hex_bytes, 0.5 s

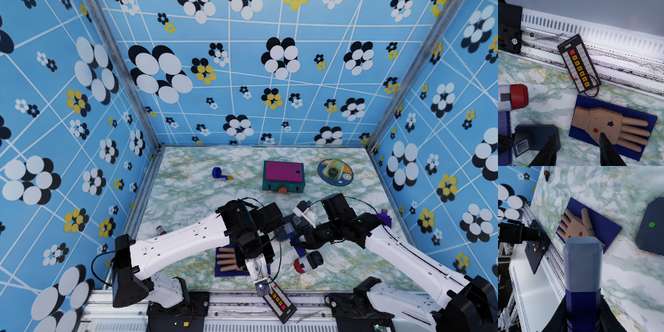R 155 735 280, -76 65 -2, 56 67 49, 25. L 34 687 192, 27 94 -20, -94 21 -26, 40. Camera 883, 0 77 64, 100 0 0

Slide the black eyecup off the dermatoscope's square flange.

88583486C6C97B5C88FFF6A975D74F9A08583F0705
